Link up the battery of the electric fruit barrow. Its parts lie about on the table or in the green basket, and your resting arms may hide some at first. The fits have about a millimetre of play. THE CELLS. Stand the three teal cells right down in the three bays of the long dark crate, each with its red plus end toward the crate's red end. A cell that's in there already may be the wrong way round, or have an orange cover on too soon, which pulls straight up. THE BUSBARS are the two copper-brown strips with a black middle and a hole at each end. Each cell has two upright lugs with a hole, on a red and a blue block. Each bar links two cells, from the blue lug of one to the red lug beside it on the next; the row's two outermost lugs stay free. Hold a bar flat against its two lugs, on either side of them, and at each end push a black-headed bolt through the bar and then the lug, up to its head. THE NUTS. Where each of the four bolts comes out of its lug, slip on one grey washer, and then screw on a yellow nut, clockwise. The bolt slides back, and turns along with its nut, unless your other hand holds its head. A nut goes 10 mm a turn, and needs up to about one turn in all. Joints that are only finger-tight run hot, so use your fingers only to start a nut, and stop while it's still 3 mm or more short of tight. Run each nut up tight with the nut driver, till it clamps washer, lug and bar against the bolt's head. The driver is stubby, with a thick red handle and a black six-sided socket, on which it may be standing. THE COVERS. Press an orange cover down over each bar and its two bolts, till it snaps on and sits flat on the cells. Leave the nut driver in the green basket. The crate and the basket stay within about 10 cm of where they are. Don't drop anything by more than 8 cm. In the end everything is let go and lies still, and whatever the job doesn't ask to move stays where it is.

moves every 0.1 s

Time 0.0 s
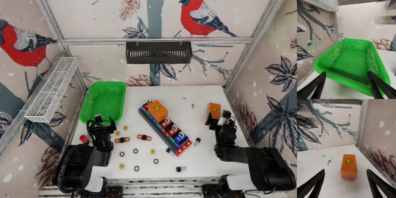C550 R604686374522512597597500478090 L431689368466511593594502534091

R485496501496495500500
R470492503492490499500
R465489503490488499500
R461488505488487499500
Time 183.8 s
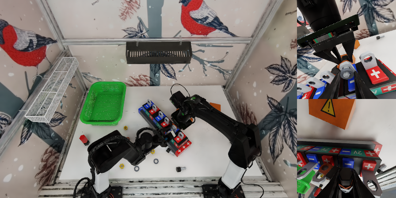C550 R541690356490599513561517422026 L534688350580505560550550429029

R496502498498500503490 L492499495
R496502498498500503490 L491499494
R496502498498500503490 L490500493
R496502498498500503490 L490499493
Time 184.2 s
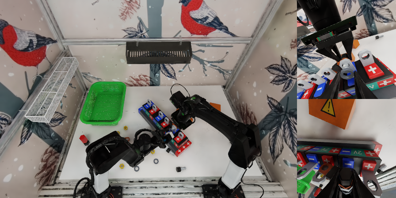C550 R541690356490599513561517422026 L532688349580505560550550429029

R496502498498500503490 L493498496
R496502498498500503490 L495498497
R496502498498500503490 L496498499
R496502498498500503490 L496499499
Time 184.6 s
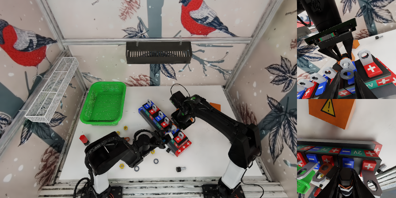C550 R541690356490599513561517422026 L531688348580504560550550429029

R496502498498500503490 L496500498
R496502498498500503490 L496500499
R496502498498500503490 L497500499
R496502498498500503490 L498499500
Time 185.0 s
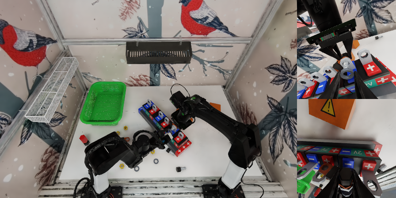C550 R541690356490599513560517422026 L531688348580504560550550429029

R496502498498500503490
R496502498498500503490
R497502498498500503490
R496502498498500503490
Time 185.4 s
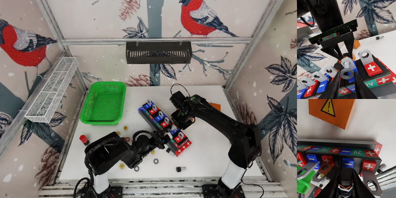C550 R541690356490599513560517422026 L530687348580503561551550430029

R496502498498500503490
R496502498498499503490 L502501501
R496502498498499503490 L504501502
R496502498498500503490 L505501503
R496502498498500503490 L507501504
R496502498498500503490 L509500505
R497502498498500503490 L510501506
R497502498498500503490 L510504506503500503490
R496502498498500503490 L509508506506500507490
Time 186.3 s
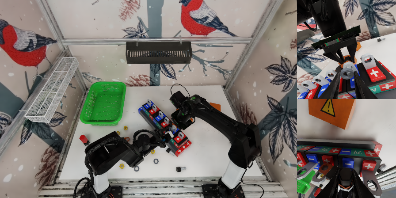C550 R541690356490599513560517422026 L532685349579500561552551431029

R496502498498500503490 L509510506498500502490
R496502498498500503490 L509509506490500496490
R496502498498499503490 L510508506496500501490
R496502498498499503490 L511508508506500507490
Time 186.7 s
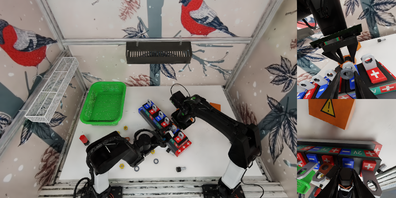C550 R541690356490599513560517422026 L532685349579501561553549431029

R496502498498499503490 L513508508504501506490
R496501498498500503490 L500500500500500500490
R494501497497499504490 L500500500500500500490
R494501496497499504490
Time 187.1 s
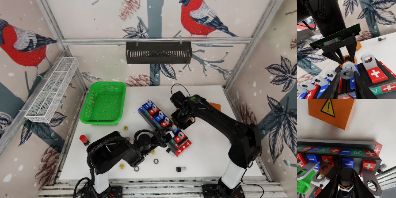C550 R541690357489599513560517422026 L532685349579500561553551432029

R496501497498499503490 L502501501
R496501498498499503490 L502501501
R496501498498499503490 L503502502
R496501498498499503490 L504504503
R496501498498499503490 L505505503504500504490
R496501498498499503490 L507506504507500506490
R496501498498499503490 L508506505504500503490
R496501498498499503490 L509506505499500500490
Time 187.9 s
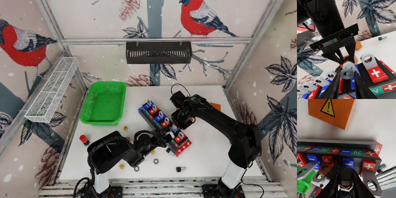C550 R541690357489599513560517422026 L532685349579499561552554433029

R496501497498499503490 L509506506494500497490
R495501497498499503490 L510506507490500495490
R496501497498499503490 L511506508495501498490
R496501497498499503490 L512506508501500503490
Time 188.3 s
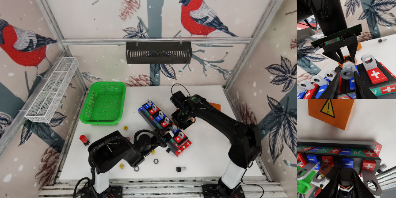C550 R541690357490599513560517422026 L533685350579499561554548431029

R495501497498499503490 L513506508506500507490
R494501496498499503490 L513505508509500509490
R494501496498499503490 L514505509504501505490
R493501496497499503490 L514505509499501501490
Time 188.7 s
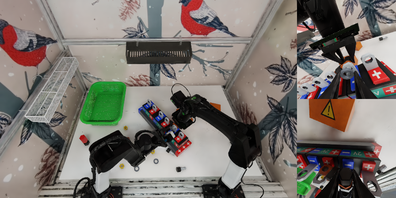C550 R542690357491599514559517421026 L533686350579499561552553434029

R492501495497498504490 L514505509497501500490
R491501494497498504490 L514505509
R490501494497498505490 L513505509
R490501493496498505490 L513505508
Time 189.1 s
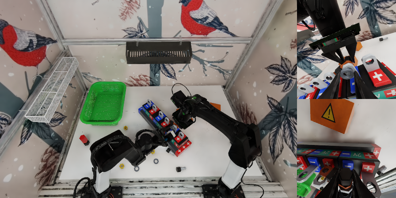C550 R543690358492599515559517421026 L534686351579499561553552433029

R489501493496498505490 L500500500500500500490
R488501492496497505490
R488501492496497505490
R490501494497498504490 L502501501
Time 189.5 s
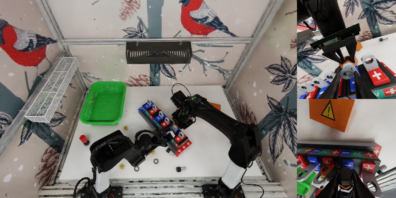C550 R542690357491599514559517421026 L533686350579499562553552433029

R491500494497498504490 L503501502
R491501494497498504490 L503501502
R491501494497498504490 L504502503
R491501494497498504490 L505504503
R491501494497498504490 L506505504503500503490
R491501494497498504490 L507506504507500506490
R491500494497498504490 L508506505503500503490
R491501494497498504490 L509506505498500500490
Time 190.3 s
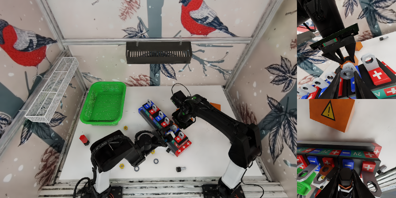C550 R542690358491599514559517421026 L533686350579498562553554434029

R491501494497498504490 L510506506493500497490
R491501494497498504490 L510506507491501494490
R491501494497498504490 L511506507496501498490
R491501494497498504490 L512506508502501503490
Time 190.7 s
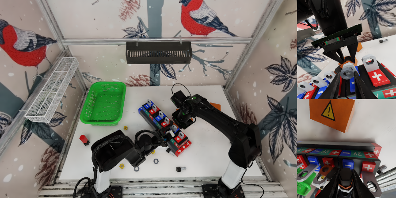C550 R542690358491599514559517421026 L533686351578497562555548432029

R491500494497498504490 L513505508506500507490
R491501493497498504490 L514505508509500509490
R490501493496498505490 L514505509504501506490
R490501493496498505490 L514505509498501501490
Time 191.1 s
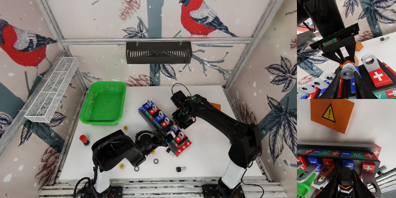C550 R543690358492599515559517421026 L534686351578497562553554435029

R489501492496498505490 L514505510497501500490
R489501492496497505490 L515505510497501500490
R488501492496497505490 L514505509
R487501491496497505490 L513505509
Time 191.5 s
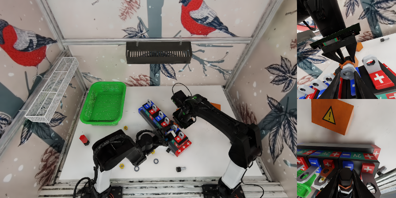C550 R544690358492599515559517421026 L535686351578497562554552434029

R486501491495497506490 L512505508
R486501490495497506490 L512505508
R486501490495497506490 L512505508
R486501490495497506490 L512506508
R486501490495497506490 L512505508
R486501490495497506490 L512505508
R486501490495497506490 L512507507
R486501490495497506490 L513508507
R486501490495497506490 L513509507502501504490
R486501490495497506490 L513510507506500507490
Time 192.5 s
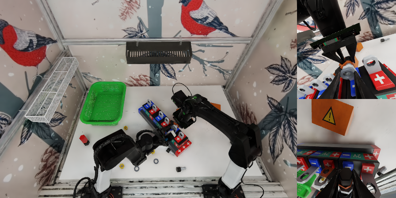C550 R544690359493598516559517421026 L535686352578497562554552434029

R485501490495497506490 L512510507502501505490
R485501490495497506490 L512510507497501501490
R485501490495497506490 L512510507492501498490
R485501490495497506490 L512510507489501496490
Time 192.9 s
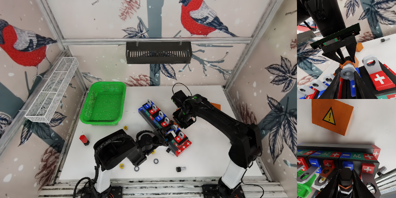C550 R544690359493598516559517421026 L535686352578496562555551434029

R485501490495497506490 L512510507494501500490
R485501490495497506490 L512510506500501505490
R485501490495497506490 L513510506505501508490
R485501490495497506490 L513510506508500511490
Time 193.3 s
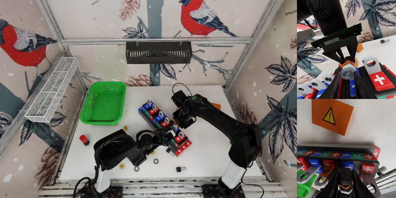C550 R544690359493598516559517421026 L535686352578496562555551434029

R485501490495497506490 L512510506503501507490
R485501490495497506490 L512510507497501502490
R485501490495497506490 L512510507496501501490
R485501490495497506490 L512510507496501501490
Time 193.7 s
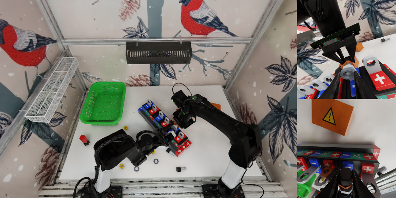C550 R544690359493598516559517421026 L535686352578496562555552435029

R485501490495497506490 L512510507497501502490
R485501490495497506490 L512510507497501503490
R485501490495497506490 L512510507498501503490
R485501490495497506490 L512510507498501503490
R485501490495497506490 L512510507498501503490
R485501490495497506490 L512510507498501503490
R485501490495497506490 L512510507498501503490
R485501490495497506490 L512510507498501503490
R485501490495497506490 L507510504497502504490
R485501490495497506490 L502510502497502504490
R485501490495497506490 L502510502497502504490
R485501490495497506490 L499510499497502505490
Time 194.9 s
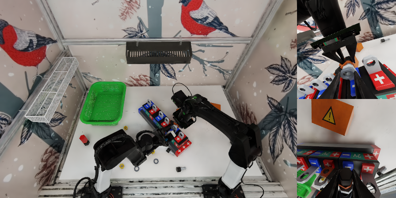C550 R544690358492599515559517421026 L535686351578496562555552434029

R486501490495497506490 L497510496496502505490
R487501491496497506490 L496510495496503505490
R489501493496498505490 L499510497497503505490
R492501495497498504490 L499510497497503505490
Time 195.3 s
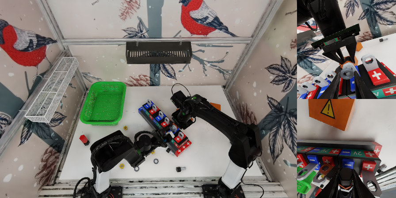C550 R542690357489599513559517421026 L533685350579497562554552434029

R493501496498498503490 L498510497497502505490
R494501496498499502490 L496510495496502505490
R496501498 L496511495496503505490
R497501498 L497510497497503505490
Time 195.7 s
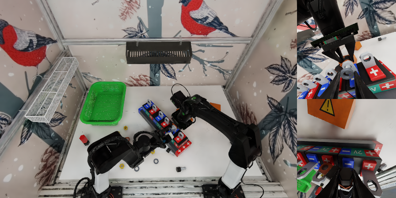C550 R541690356488599512560517422026 L532686348579500561553552432029

R497501499 L499508499498502504490
R497501499 L500507500498502503490
R497501498 L500507500498502503490
R497501498 L500507500499502503490
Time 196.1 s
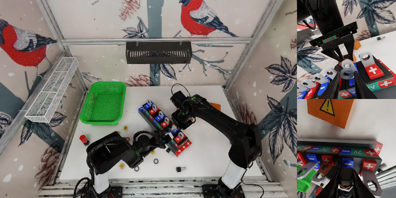C550 R541690356488599512560517422026 L531687348579501561552552432029

R497501499 L500506500499501503490
R497501498 L500505500
R497501499 L500504499
R497501499
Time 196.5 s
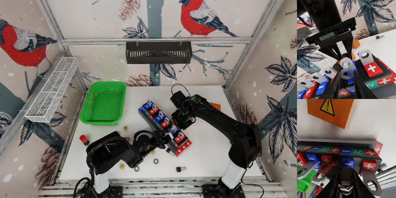C550 R541690356488599512560517422026 L531688348580504560550551430029

R497501498
R497501499
R497501499
R497501499
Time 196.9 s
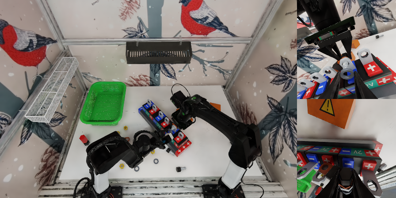C550 R541690356488599512560517422026 L531688348580504560550552430029

R497501498 L501496501
R497501499 L502493503500500499490
R497501499 L502494503
R497501498 L502496502
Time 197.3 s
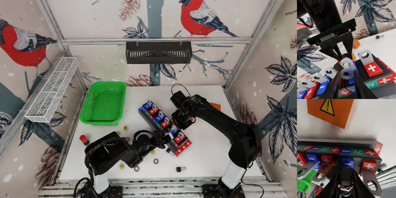C550 R541690356488599512560517422026 L531687348580504560550552431029

R497501499 L503497502
R497501499 L503497502
R497501499 L503497502
R497501498 L503496502
R497501499 L503496502
R497501499 L503497502
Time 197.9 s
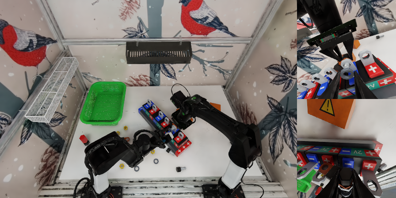C550 R541690356488599512560517422026 L531687349580503560550552431029

R497501499 L502498501
R497501499
R497501499
R497501499
R497501499 L501501500
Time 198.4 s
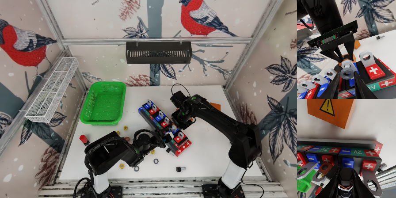C550 R541690356488599512560517422026 L532686349580503560550552431029

R497501499 L503501501
R497501499 L504501501
R497501499 L505502502
R497501499 L504505502
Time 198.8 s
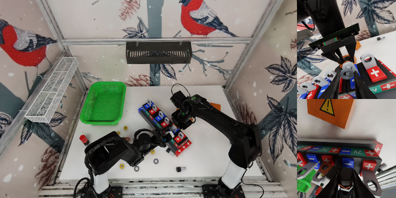C550 R541690356488599512560517422026 L532685349580502560550552431029

R497501499 L505505503
R497501499 L506505504503499503490
R497501498 L507505505506499506490
R496501498 L500500500500500500490
R496501498 L500500500500500500490
R496501498
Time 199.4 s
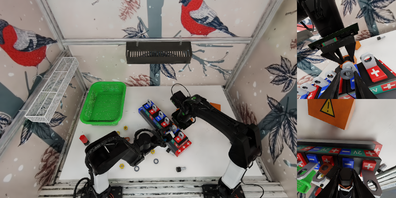C550 R541690357489599513560517422026 L533685349580502560550553431029

R496501498
R495501498
R496501498 L501502501
R496501498 L503503501
R495501498 L504504502503500503490
R496501498 L505506503507500505490
R495501498 L506506503503500502490
R495501498 L507505504499500499490
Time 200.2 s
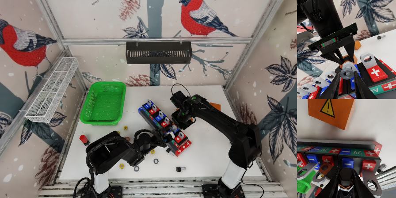C550 R541690357489599513560517422026 L533685349580501560549555433029

R495501498498499502490 L507505505494499496490
R495501497498499503490 L508505505491499495490
R494501497498499503490 L508505506496499498490
R494501497498499503490 L509504506502500503490
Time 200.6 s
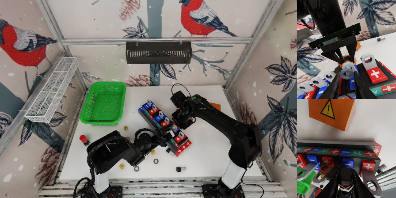C550 R542690357490599514560517421026 L533686350580501560551550430029

R493501496497499503490 L510504506507500506490
R492501495497498504490 L510504506510500508490
R492501495497498504490 L510504506505500504490
R490501494497498504490 L510504506499500500490
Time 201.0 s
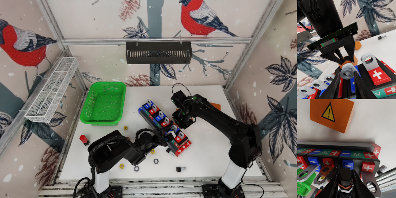C550 R543690358491599515559517421026 L534686351580501560549555433029

R489501493496498504490 L510504506497499499490
R489501493496497505490 L510504506
R488501492496497505490 L509504506
R488501492496497505490 L500500500500500500490
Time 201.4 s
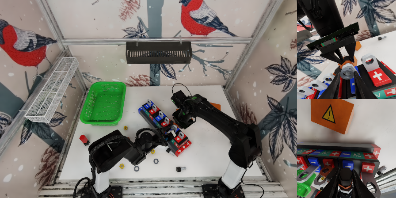C550 R543690358492599515559517421026 L535686351580501560550553432029

R488501492496497505490
R488501492496497505490 L499500500
R488501492496497505490 L498500499
R488501492496497505490 L498500498
R488501492496497505490 L498500498
R488501492496497505490 L498500499
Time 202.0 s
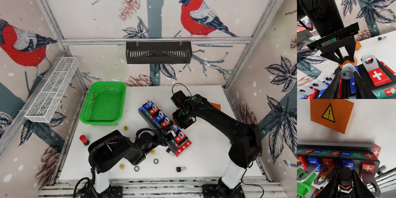C550 R543690358492599515559517421026 L534686351580501560550553432029

R489501493496498505490
R489501493496498505490
R489501493496498505490 L500502499
R489501493496498505490 L501503499
R489501493496498505490 L502504500504500503490
R489501493496498505490 L502505500507500505490
R489501493496498505490 L503505501503500503490
R489501493496498505490 L503505502498500499490
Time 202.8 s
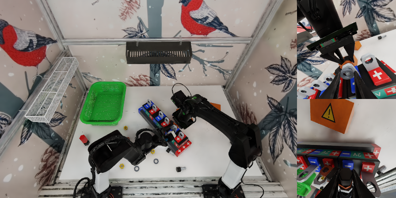C550 R543690358491599515559517421026 L534686351580501560549555433029

R489501493496498505490 L503505503494499496490
R489501493496498505490 L504505504491500494490
R489501493496498505490 L505504504497500498490
R488501493496498505490 L505504504503499502490
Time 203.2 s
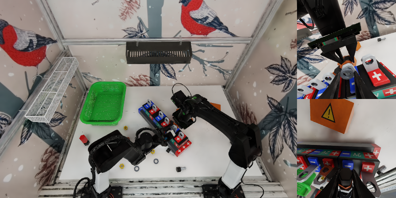C550 R543690358492599515559517421026 L534686351580501560551550430029

R489501493496498505490 L506504504507500505490
R489501493496498505490 L507504505510499507490
R488501493496498505490 L507504506505499504490
R488501493496497505490 L508504506499499500490
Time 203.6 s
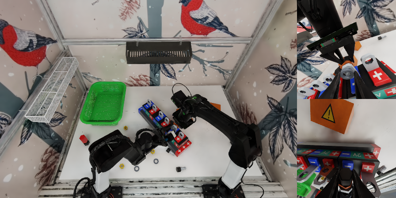C550 R543690358492599515559517421026 L535686351580501559549555433029

R488501493496497505490 L508504506
R488501492496497505490 L508504506
R487501492496497505490 L508504506
R487501492496497505490 L508504506
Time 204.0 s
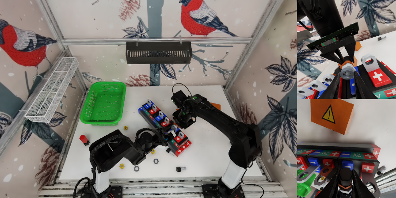C550 R543690358492599515559517421026 L535686351580501560550553432029

R487501492496497505490 L508504506
R487501492496497505490 L508504506
R487501492496497505490 L508504506
R487501492496497506490 L508504506
R487501492496497506490 L508504506
R487501491496497505490 L507504505
R486501491496497506490 L507504505
R486501491496497506490 L507504505
R486501491496497506490 L507505505
R486501491496497506490 L507506505
R486501491496497506490 L507507505503500503490
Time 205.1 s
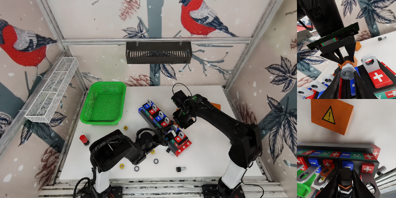C550 R544690358492599515559517421026 L535686351580500560550553432029

R486501491496497506490 L507508505507499506490
R486501491496497506490 L507508505503499503490
R486501491495497506490 L507508505498499500490
R486501491495497506490 L507508504493500497490
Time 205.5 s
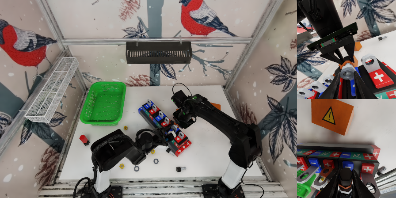C550 R544690358493599515559517421026 L535686351580499559550555433029

R485501491495497506490 L507508505490500496490
R485501490495497506490 L507508504495500499490
R485501491495497506490 L507508505501499504490
R486501491495497506490 L507508505506499507490
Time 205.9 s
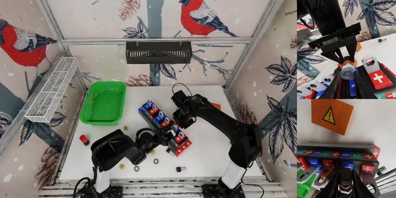C550 R544690358493599515559517421026 L535686351580499560552551431029

R485501491495497506490 L507508505509499509490
R486501491495497506490 L507508504504499506490
R485501490495497506490 L507508504498500501490
R485501491495497506490 L507508504496500500490
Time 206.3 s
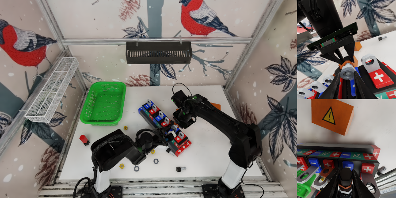C550 R544690358493599515559517421026 L535686351580499559550555433029

R485501490495497506490 L507508504497500500490
R485501490495497506490 L507508505
R485501491495497506490 L506508505
R486501491495497506490 L506508505
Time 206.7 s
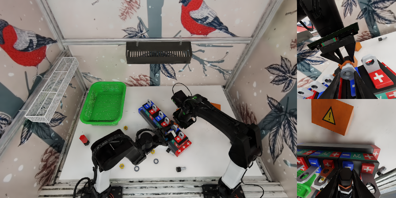C550 R544690358493599515559517421026 L535686351580499560551553432029

R486501490495497506490 L506508505
R485501490495497506490 L506508505
R485501490495497506490 L506508505
R485501490495497506490 L506508505
R485501490495497506490 L506508505
R485501490495497506490 L502508501498499502490
R485501490495497506490 L498508498498499503490
R486501490495497506490 L494508495498499503490
R485501490495497506490 L491508493498499503490
R487501491496497505490 L491508492498499503490
R490501494497498504490 L494508494498499503490
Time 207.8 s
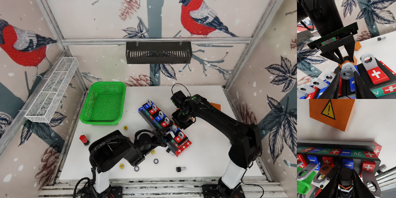C550 R542690357490599513560517422026 L533686350580500560551553432029

R492501495497499503490 L494507495498499503490
R494501496498499503490 L492507494498499503490
R495501497498499502490 L491507493498499503490
R496501498 L491507493498499503490
